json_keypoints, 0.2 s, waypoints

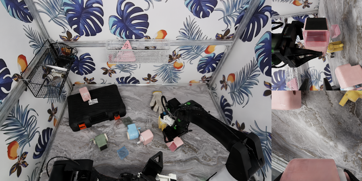R 234 -142 131, -11 17 -98, 49 -85 -20, 76. L 139 -62 154, 82 -54 -16, -6 20 -98, 20. Camera -96 56 872, 67 -1 -74, -2 -100 0
{"right": {"points": [247.5, -162.0, 248.1, 210.8, -100.6, 140.4, 257.7, -182.6, 120.8]}, "left": {"points": [40.2, 3.7, 173.7, 137.7, -57.5, 134.4, 140.1, -65.7, 173.7]}}

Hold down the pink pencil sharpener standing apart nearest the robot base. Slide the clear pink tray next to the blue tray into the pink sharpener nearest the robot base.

{"right": {"points": [248.7, -160.4, 248.8, 222.8, -115.7, 137.0, 249.7, -162.7, 125.7]}, "left": {"points": [40.3, 4.1, 173.0, 137.7, -57.2, 133.5, 140.2, -65.4, 172.6]}}
